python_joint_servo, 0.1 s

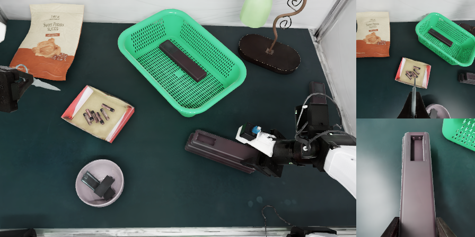R joints -2 73 35 -34 -35 -64, 238 -217 66, 25 56 -79, 92 -39 3, 47. L joints 3 63 75 -56 20 6, 296 268 303, 69 -30 -66, -25 -95 17, 4. Camera -7 6 728, 47 -5 -88, -1 -100 5
right.servo_j([-0.036, 1.274, 0.610, -0.602, -0.605, -1.119])
right.gripper.move(0.047)
left.servo_j([0.059, 1.095, 1.303, -0.981, 0.355, 0.103])
left.gripper.move(0.004)

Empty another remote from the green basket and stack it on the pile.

right.servo_j([-0.048, 1.287, 0.607, -0.605, -0.663, -1.134])
right.gripper.move(0.000)
left.gripper.move(0.000)
